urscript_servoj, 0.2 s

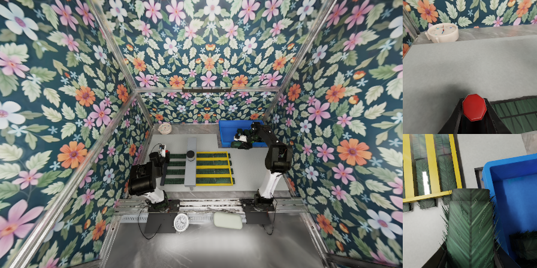R joints -4 112 94 -67 -33 -83, 394 -247 118, 8 52 -85, 99 -17 -1, 38. L joints 15 90 19 45 21 9, 367 342 63, 89 -13 -45, -14 -99 0, 25. Camera -119 63 898, 63 0 -77, -1 -100 0
servoj([-0.0751, 1.9602, 1.6456, -1.1671, -0.5725, -1.4573]) # right
rq_move(149) # right
servoj([0.2614, 1.5681, 0.3372, 0.7795, 0.3681, 0.1554]) # left
rq_move(185) # left

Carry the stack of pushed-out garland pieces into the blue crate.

servoj([-0.0811, 1.9259, 1.6548, -1.2026, -0.5706, -1.4236]) # right
rq_move(189) # right
servoj([0.2576, 1.5699, 0.3537, 0.7621, 0.3919, 0.1584]) # left
rq_move(223) # left
